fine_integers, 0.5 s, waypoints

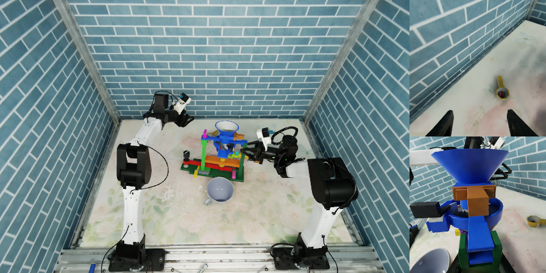R 402 -120 181, 28 96 -3, 91 -27 -31, 33. L 604 132 186, 57 -65 -51, -75 -66 1, 63. Camera -126 62 903, 64 -1 -77, -1 -100 1
40232,-12014,18054,-15375,-8135,-11673,3309,60406,13215,18620,22059,-9891,12579,6300

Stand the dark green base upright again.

37832,-11989,17854,-15109,-8826,-13036,1632,60366,13146,18641,22060,-9840,12622,6370
